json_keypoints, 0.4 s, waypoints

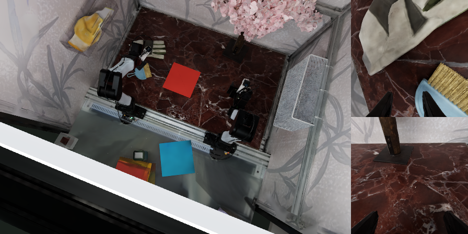R 377 -300 70, 91 8 -40, 7 -100 -3, 88. L 314 376 53, 43 25 -87, -31 -86 -40, 41. Camera -177 -76 1176, 19 8 -98, 36 -93 0
{"right": {"points": [267.5, -309.2, 117.6, 373.5, -246.4, 71.5, 381.0, -353.7, 68.1]}, "left": {"points": [261.7, 346.1, 157.3, 304.0, 349.8, 41.0, 323.1, 401.9, 65.4]}}

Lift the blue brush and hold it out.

{"left": {"points": [246.2, 368.4, 174.4, 220.3, 365.4, 53.5, 267.0, 402.6, 57.4]}}
